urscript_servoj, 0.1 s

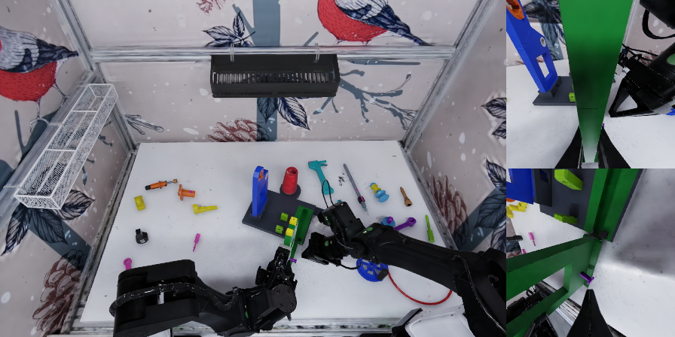R joints 33 80 40 -20 -21 47, 229 -81 71, 17 56 -81, -9 -81 -58, 0. L joints -77 96 28 43 -53 -21, 204 -15 109, 90 -36 -25, -38 -93 0, 16. Camera -126 71 876, 65 0 -76, -1 -100 0
servoj([0.5739, 1.4048, 0.6984, -0.3531, -0.3702, 0.8158]) # right
rq_move(255) # right
servoj([-1.3490, 1.6786, 0.4861, 0.7479, -0.9268, -0.3739]) # left
rq_move(211) # left

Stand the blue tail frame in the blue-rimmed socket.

servoj([-1.3421, 1.6914, 0.4818, 0.7849, -0.8888, -0.3544]) # left
rq_move(255) # left
